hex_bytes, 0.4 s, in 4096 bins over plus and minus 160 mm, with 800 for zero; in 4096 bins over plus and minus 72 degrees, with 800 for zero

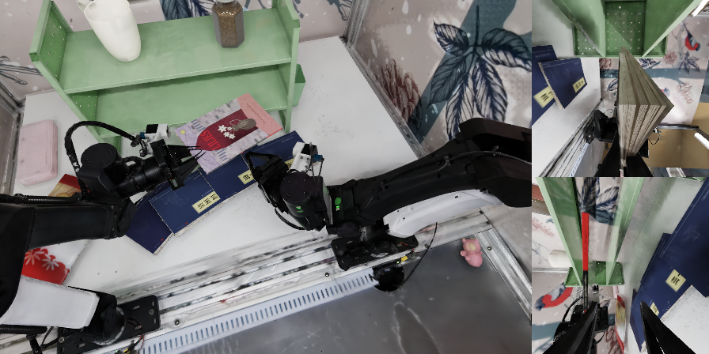R -22 560 350, -61 22 76, 27 96 -6, 53. L -134 521 357, 88 2 48, 1 -100 3, 4. Camera 714, 0 87 49, 100 0 0

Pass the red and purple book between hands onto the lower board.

79E7EC74885F7E98466D8800800800800800800FFF
